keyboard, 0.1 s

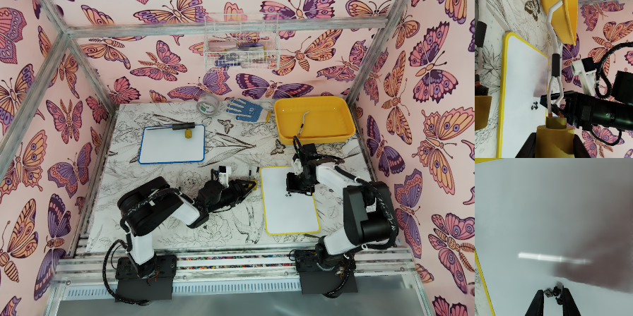R 198 939 417, -27 95 13, 96 27 -1, 16. L 44 881 403, 85 22 48, 23 -97 5, 31. Camera 974, -1 86 51, 100 1 0

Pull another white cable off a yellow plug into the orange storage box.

R> a12 r9 w9 e2 z18 L> x31
